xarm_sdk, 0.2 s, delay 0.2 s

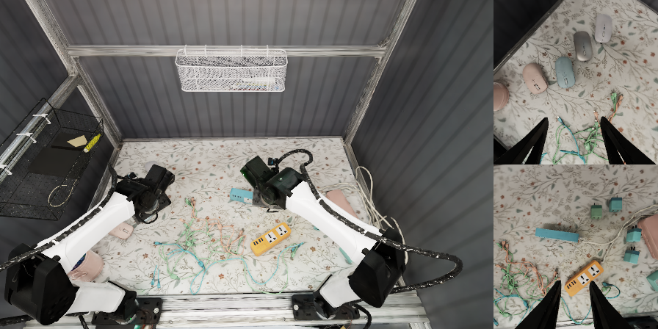R 283 -139 207, 47 -3 -88, -12 -99 -3, 41. L 289 262 153, 40 32 -86, 63 -77 0, 74. Camera -124 -63 885, 63 -1 -78, -2 -100 0
right.set_servo_cartesian([282.7, -139.1, 206.8, -178.3, -27.8, -7.8])
right.set_gripper_position(362)
left.set_servo_cartesian([289.2, 261.6, 153.3, 179.8, -30.7, 39.5])
left.set_gripper_position(654)

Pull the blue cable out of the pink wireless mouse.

right.set_servo_cartesian([280.2, -166.3, 212.9, -179.9, -28.8, -10.9])
right.set_gripper_position(373)
left.set_servo_cartesian([289.9, 258.1, 172.0, 179.5, -32.8, 36.9])
left.set_gripper_position(652)
